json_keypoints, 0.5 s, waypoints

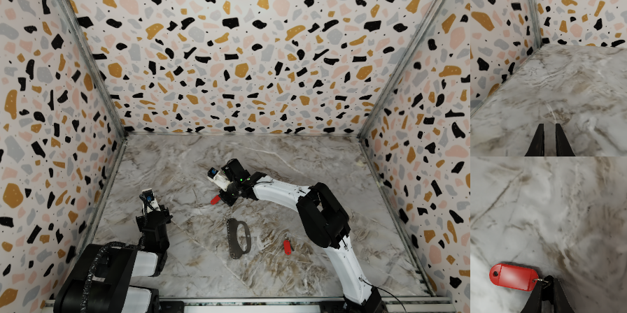R 409 96 16, 36 43 -83, 83 -56 7, 12. L 322 347 96, 89 39 -24, 38 -92 -9, 12. Camera -115 75 875, 64 -2 -77, -1 -100 2
{"right": {"points": [366.4, 45.2, 116.1, 396.2, 105.4, 15.4, 422.7, 87.4, 17.6]}, "left": {"points": [215.0, 301.0, 125.4, 327.8, 332.4, 94.6, 315.8, 362.1, 97.5]}}

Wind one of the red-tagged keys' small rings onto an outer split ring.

{"right": {"points": [359.2, 28.1, 99.1, 399.4, 106.2, 15.9, 425.2, 88.8, 17.9]}, "left": {"points": [215.1, 300.9, 125.5, 327.8, 332.7, 94.9, 316.0, 361.7, 97.7]}}
